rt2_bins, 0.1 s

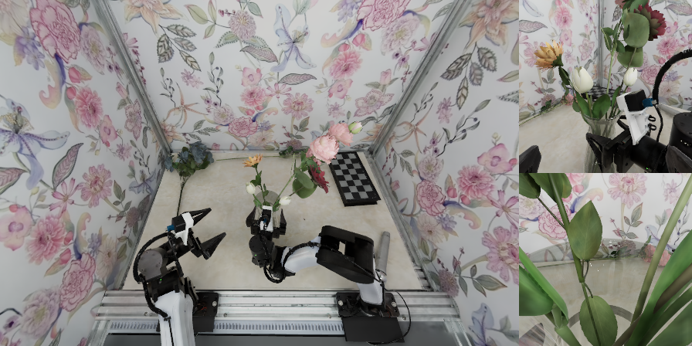R 281 30 164, 99 -16 0, -16 -99 0, 95. L 171 199 285, 57 -82 10, -82 -57 1, 95. Camera -128 62 882, 64 0 -77, 0 -100 0

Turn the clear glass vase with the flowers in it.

0 128 128 128 128 128 128 0 128 128 128 128 128 128 0
